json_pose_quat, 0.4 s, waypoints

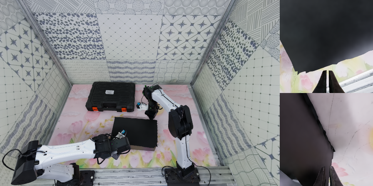R 328 -148 98, -23 -1 -97, 84 -51 -19, 5. L 136 83 114, 37 -3 -93, -52 -84 -18, 3. Camera -89 -39 894, 63 -3 -78, -3 -100 2
{"right": {"position": [0.328, -0.148, 0.098], "rotation": [0.051, -0.863, -0.492, 0.104], "gripper": 0.005}, "left": {"position": [0.136, 0.083, 0.114], "rotation": [0.041, -0.941, 0.283, -0.183], "gripper": 0.003}}

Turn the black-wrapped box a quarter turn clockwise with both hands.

{"right": {"position": [0.282, -0.164, 0.100], "rotation": [0.088, -0.843, -0.526, 0.076]}, "left": {"position": [0.169, 0.089, 0.102], "rotation": [0.000, -0.924, 0.335, -0.185], "gripper": 0.002}}
